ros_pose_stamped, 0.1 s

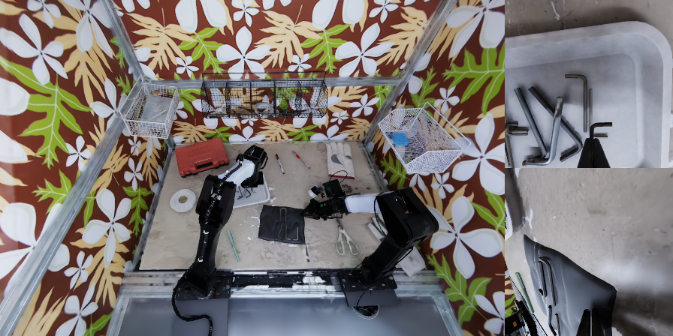R 276 -120 17, 13 69 -72, -11 -71 -70, 0. L 425 105 47, 21 -1 -98, 2 -100 1, 2. Camera -118 114 892, 61 -1 -79, -5 -100 -2
right_pose: {position: {x: 0.2765, y: -0.1197, z: 0.0170}, orientation: {x: -0.923, y: 0.074, z: -0.041, w: 0.375}}
right_gripper: {position: 0.0000}
left_pose: {position: {x: 0.4252, y: 0.1046, z: 0.0469}, orientation: {x: 0.994, y: 0.010, z: 0.106, w: 0.006}}
left_gripper: {position: 0.0020}

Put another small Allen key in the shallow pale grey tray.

right_pose: {position: {x: 0.2700, y: -0.1286, z: -0.0041}, orientation: {x: -0.937, y: 0.085, z: -0.024, w: 0.338}}
left_pose: {position: {x: 0.4262, y: 0.1048, z: 0.0504}, orientation: {x: 0.994, y: 0.012, z: 0.111, w: 0.008}}
left_gripper: {position: 0.0000}
